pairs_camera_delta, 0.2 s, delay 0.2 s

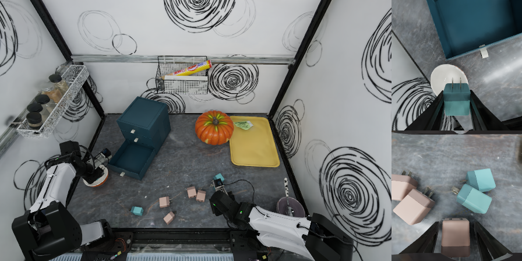R 106 323 859, -22 4 98, 94 -27 22, 65. L -454 192 832, -2 32 95, 78 60 -19, 40. Camera 887, 1 -64 -77

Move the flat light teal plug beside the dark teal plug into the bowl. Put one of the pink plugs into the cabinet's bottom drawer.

R: position x=-14 y=-11 z=-5 rotation rx=+0.9 ry=-3.2 rz=+1.5 grip=-62 | L: position x=-26 y=-12 z=+11 rotation rx=+0.5 ry=-0.8 rz=-1.7 grip=-40
